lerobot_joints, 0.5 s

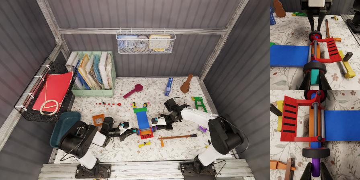R joints 23 95 53 -38 -32 -71, 239 -99 52, -9 55 -83, 99 15 -1, 13. L joints -20 94 13 48 56 29, 212 73 61, 16 -94 -29, -99 -17 0, 12. Camera -107 67 894, 63 -1 -78, -2 -100 0
{"right_j1.pos": 23.5, "right_j2.pos": 95.0, "right_j3.pos": 53.1, "right_j4.pos": -37.8, "right_j5.pos": -32.2, "right_j6.pos": -70.6, "right_grip.pos": 15, "left_j1.pos": -20.2, "left_j2.pos": 94.5, "left_j3.pos": 13.3, "left_j4.pos": 48.1, "left_j5.pos": 55.9, "left_j6.pos": 29.4, "left_grip.pos": 14}

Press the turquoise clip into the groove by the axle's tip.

{"right_j1.pos": 23.4, "right_j2.pos": 95.0, "right_j3.pos": 53.1, "right_j4.pos": -37.9, "right_j5.pos": -32.1, "right_j6.pos": -70.6, "right_grip.pos": 0, "left_j1.pos": -20.3, "left_j2.pos": 97.2, "left_j3.pos": 13.0, "left_j4.pos": 51.5, "left_j5.pos": 55.8, "left_j6.pos": 29.4, "left_grip.pos": 0}
